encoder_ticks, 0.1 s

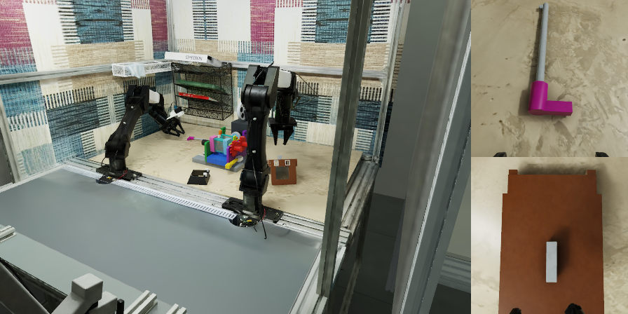R joints 4 90 81 -74 -3 -31, 298 -280 149, 8 6 -99, 56 -83 -1, 34. L joints 22 152 131 -85 55 105, 476 350 36, 16 -81 -57, -97 -23 6, 56. Camera -864 -705 576, 82 44 -37, 47 -88 0
2089,3070,2964,1202,2016,1698,34,2294,3772,3542,1084,2670,3248,56

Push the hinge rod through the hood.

2089,3070,2964,1202,2016,1698,34,2294,3772,3536,1087,2696,3292,56
